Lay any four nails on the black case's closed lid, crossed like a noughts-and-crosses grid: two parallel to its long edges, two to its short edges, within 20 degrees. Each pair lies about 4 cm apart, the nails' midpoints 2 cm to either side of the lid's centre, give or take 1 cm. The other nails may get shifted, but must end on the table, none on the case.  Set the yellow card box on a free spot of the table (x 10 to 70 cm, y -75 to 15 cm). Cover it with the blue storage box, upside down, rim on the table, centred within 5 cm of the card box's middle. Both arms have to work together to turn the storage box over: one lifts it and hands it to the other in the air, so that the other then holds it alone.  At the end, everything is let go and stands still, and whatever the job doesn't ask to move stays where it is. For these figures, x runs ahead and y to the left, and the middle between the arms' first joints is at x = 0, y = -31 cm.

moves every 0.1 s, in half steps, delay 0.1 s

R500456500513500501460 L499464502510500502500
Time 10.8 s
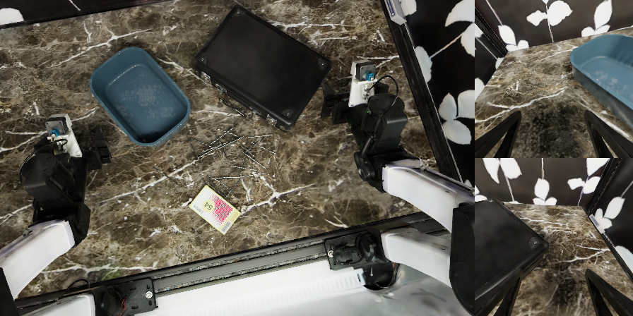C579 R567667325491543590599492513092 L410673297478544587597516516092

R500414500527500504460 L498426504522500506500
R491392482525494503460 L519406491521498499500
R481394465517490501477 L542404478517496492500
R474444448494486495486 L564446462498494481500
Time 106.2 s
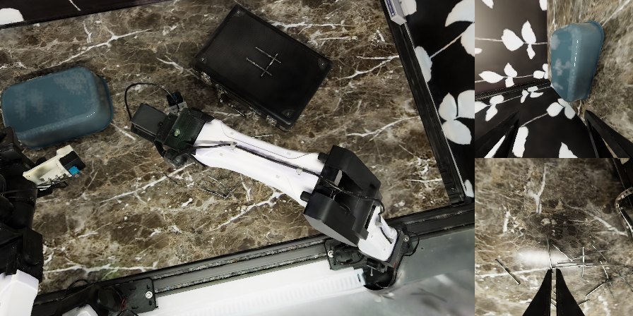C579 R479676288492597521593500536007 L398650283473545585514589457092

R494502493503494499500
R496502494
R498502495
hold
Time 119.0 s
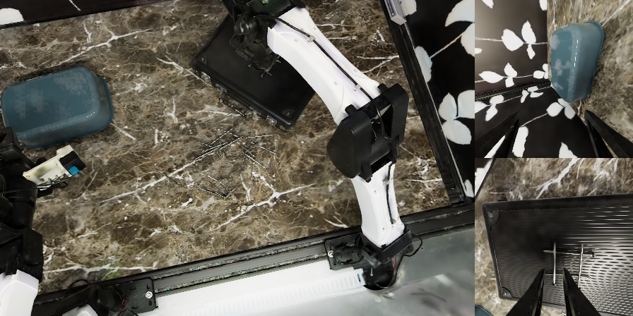C579 R515660341500594533580519444027 L398650283473545585514589457092

R505404476515500509500
R505460467502500501500
R501500465493500497500
R502516468489500495500
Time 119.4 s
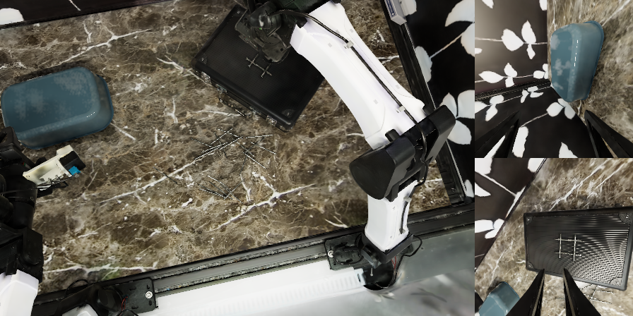C579 R516646338496592540580527446027 L398650283473545585514589457092

R504508473493502497500
R502496477
R501488478498502499500
R500488480
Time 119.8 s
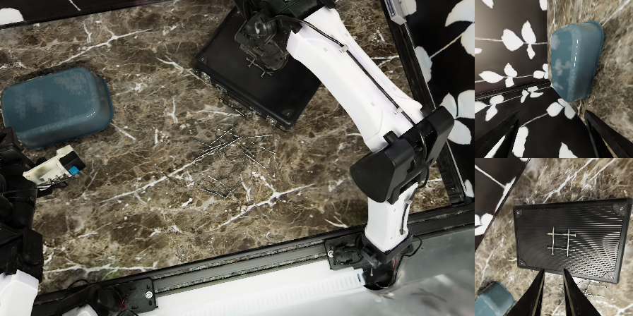C579 R516648334498593536581523445027 L398650283473545585514589457092

R500490480
R501494487
R502494492
R499496497
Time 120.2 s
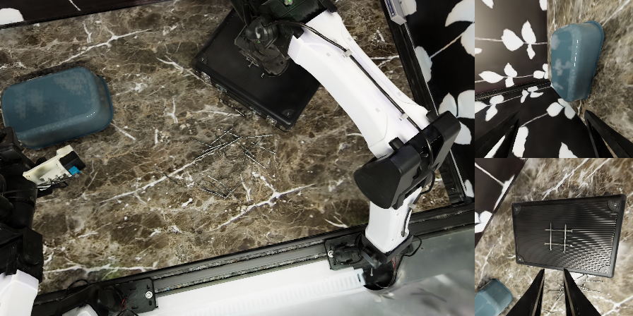C579 R516647331498593536581523446027 L398650283473545585514589457092

hold
hold
hold
hold
hold
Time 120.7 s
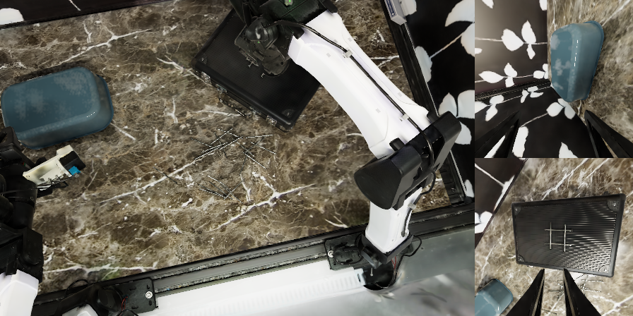C579 R516647331498593536580523445027 L398650283473545585514589457092

hold
hold
hold
hold
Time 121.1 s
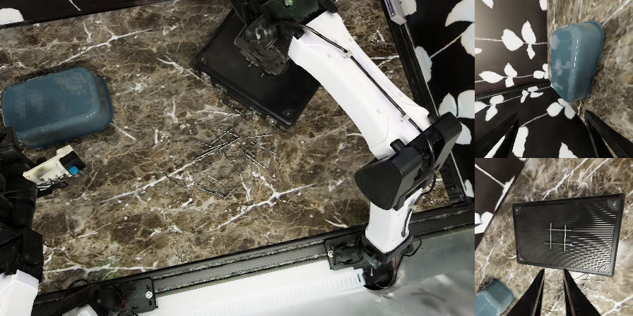C579 R516646331498593536580523445027 L398650283473545585514589457092

hold
hold
hold
hold
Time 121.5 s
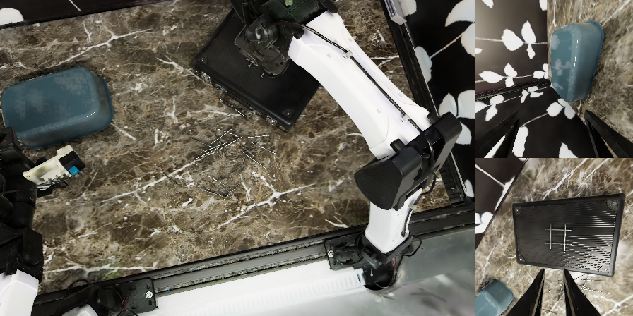C579 R516646331498593536580523445027 L398650283473545585514589457092

done
